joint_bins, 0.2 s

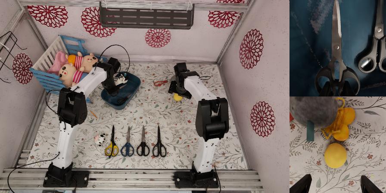R joints 9 116 90 -49 9 28, 444 -259 86, 30 -11 -95, -34 -94 0, 79. L joints -21 138 122 -67 -3 32, 466 134 56, 12 -1 -99, -80 -59 -9, 17. Camera -107 -39 918, 53 -2 -85, 0 -100 2

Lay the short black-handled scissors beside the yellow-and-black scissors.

128 128 128 128 128 128 216 128 121 131 126 129 129 0
